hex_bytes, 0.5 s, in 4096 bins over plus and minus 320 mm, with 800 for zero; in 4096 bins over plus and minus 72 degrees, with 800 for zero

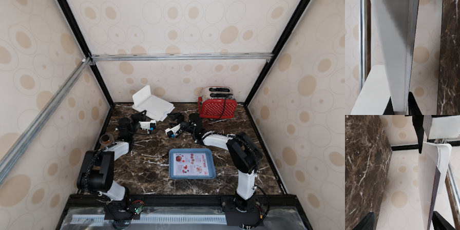R -19 696 548, -81 17 56, -9 -98 16, 74. L -173 662 574, 40 5 91, 2 100 -7, 14. Camera 884, 0 76 64, 100 0 0

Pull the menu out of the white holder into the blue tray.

7FB7E58048187F880C3457FC7FC801800800800FFF
